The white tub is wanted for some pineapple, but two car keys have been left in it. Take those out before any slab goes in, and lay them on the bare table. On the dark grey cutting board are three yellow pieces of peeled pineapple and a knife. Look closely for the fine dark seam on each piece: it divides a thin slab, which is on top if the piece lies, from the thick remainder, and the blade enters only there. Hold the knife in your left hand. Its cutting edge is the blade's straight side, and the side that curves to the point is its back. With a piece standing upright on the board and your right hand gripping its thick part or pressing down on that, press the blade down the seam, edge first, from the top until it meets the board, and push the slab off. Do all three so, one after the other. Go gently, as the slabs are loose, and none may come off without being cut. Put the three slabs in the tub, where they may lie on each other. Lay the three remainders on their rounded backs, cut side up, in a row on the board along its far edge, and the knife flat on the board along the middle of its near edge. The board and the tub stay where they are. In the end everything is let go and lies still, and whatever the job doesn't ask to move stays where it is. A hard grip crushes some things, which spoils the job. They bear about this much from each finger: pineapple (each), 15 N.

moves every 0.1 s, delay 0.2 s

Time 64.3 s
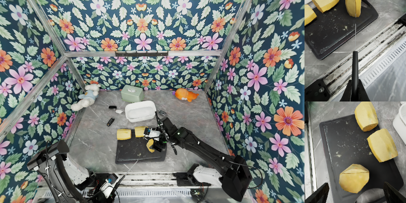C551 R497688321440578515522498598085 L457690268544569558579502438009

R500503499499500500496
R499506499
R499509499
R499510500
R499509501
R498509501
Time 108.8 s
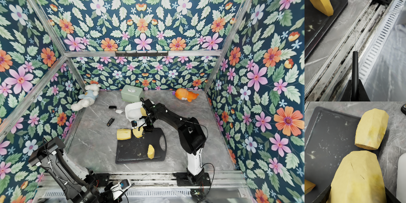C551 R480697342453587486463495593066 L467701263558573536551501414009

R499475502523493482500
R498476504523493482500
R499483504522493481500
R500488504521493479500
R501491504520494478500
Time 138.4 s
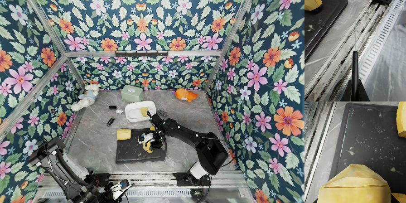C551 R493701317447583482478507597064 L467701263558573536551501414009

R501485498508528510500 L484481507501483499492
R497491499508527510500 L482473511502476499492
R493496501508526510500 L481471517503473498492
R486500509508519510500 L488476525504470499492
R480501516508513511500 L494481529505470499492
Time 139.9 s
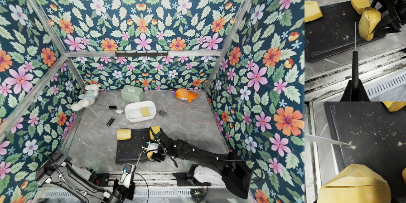C551 R496706308443581509520503598064 L475689277524570567596494472009

R500503509505502504500 L505497510504494502492
R500503509505502503500 L504497510504494502492
R501504509505502503500 L504497510504494502492
R501504509505502503500 L503497510504494502492
R501504509505502503500 L501496508504496503492
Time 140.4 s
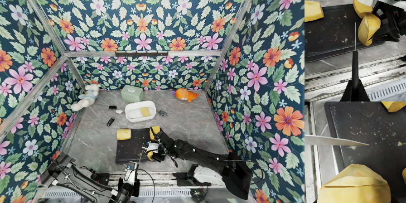C551 R496706308442581510520503598064 L479688279520570569598493479009

R501504509505502502500 L499497507504498503492
R501504509505502502500 L497497506504499503492
R501504509505502502500 L496498505504499503492
R501504509505502502500 L496498505504499503492
R501504509505502502500 L496498505504499503492
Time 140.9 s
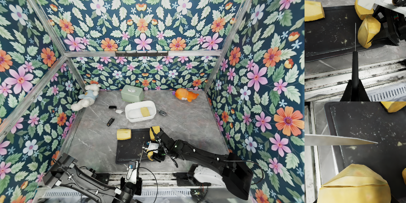C551 R497706308441580510520503598064 L480688280518570569598492483009

R501504509505502502500 L497498505504500503492
R501504509505502502500 L498498503503500502492
R501504509505502502500 L499498502
R501504509505502502500
R501504509505502502500
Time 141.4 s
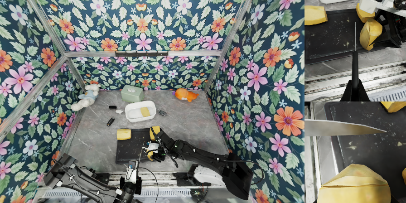C551 R496706308441580510520503598064 L479688281515567572598496483009

R501504509505502502500
R501504509505502502500
R501504509505502502500 L510499504498499499492
R501504509505502502500 L519498507497499499492
R501504509505502502500 L519498506497499499492
R501504509505502502500 L520500503497500499492
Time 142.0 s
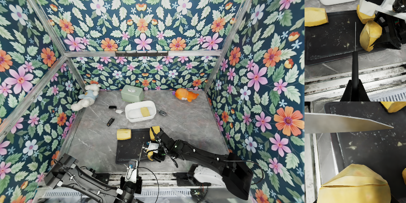C551 R496706308441580510520503598064 L480687282514567573599496485009

R501504509505502502500 L518501501497501499492
R501504509505502502500 L518501502496501498492
R501504509505502502500 L516501501496501498492
R501504509505502502500 L514501499496502498492
R501504509505502502500 L511505497496502499492
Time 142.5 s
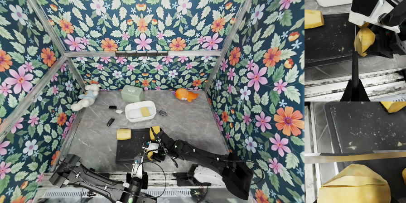C551 R496706308441580510520503598064 L486686286513568572599494488009

R501504509505502502500 L508509496496502499492
R501504509505502502500 L506511495496501499492
R501504509505502502500 L505513494496501499492
R501504509505502502500 L504513495497501500492
R501504509505502502500 L502512495497501500492
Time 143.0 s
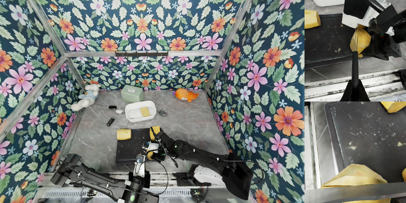C551 R496706308441580510520503598064 L489686286514568572599493487009

R501504509505502502500 L501510496497501501492
R501504509505502502500 L500509496497501501492
R502504509505502501500 L500509496497501501492
R501504509505502501500 L500509496497501501492
R501504509505502502500 L500508496497501501492
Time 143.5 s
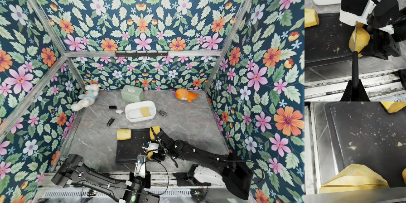C551 R496706308441580510520503598064 L490687286515568572599493487009

R501504509505502502500 L500505497
R501504509504502502500 L501503498
R501503509505502502500
R501503509505502502500
R501504509505502501500
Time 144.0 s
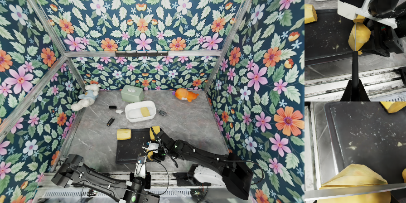C551 R496706308441580510520503598064 L490689285515570569599493486009

R501504509505502502500
R501504509505502502500
R501504509505502502500 L500501500
R501503509505502502500 L501502500
R501503509505502502500 L501502500
R501503509505502502500 L501502500
R501503509505502502500 L501502500
R501504509505502502500 L501502500
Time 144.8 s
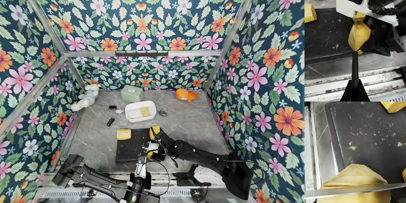C551 R496706308441580510520503598064 L490690285514571569599494486009

R501504509505502502500 L501502500
R501503509505502502500
R501503509505502501500
R501504509505502501500
R501503509505502502500
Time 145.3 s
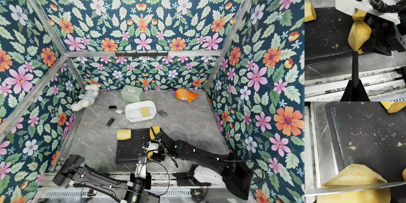C551 R496706308441580510520503598064 L490690285514571569599494486009

R501503509505502502500
R501503509505502501500
R501503509505502501500
R501503509505502502500 L501500500
R501503509505502502500 L501501500
R501503509505502502500 L501503500
R501503509505502501500 L501503500
R501503509505502501500 L501504500
R501504509505502501500 L500503500
R501503509505502502500 L501503500
R501503509505502502500 L501502500
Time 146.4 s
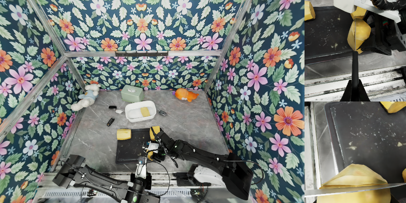C551 R496706308441580510520503598064 L490692285515571569599493486009

R501503509505502502500 L502502500
R501504509505502501500 L502502500
R501504509505502501500 L503502500
R501503509505502502500 L503502499
R501503509505502502500 L503502499
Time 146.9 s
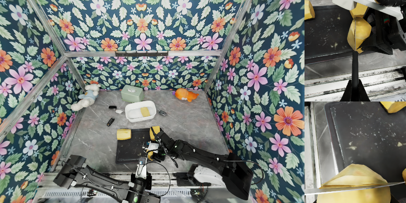C551 R496706308441580510520503598064 L491692285514571570599494486009

R501503509505502502500 L503502499
R501503509505502501500 L503503499
R501504509505502501500 L503504499
R501504509505502501500 L503505500
R501503509505502502500 L503505499
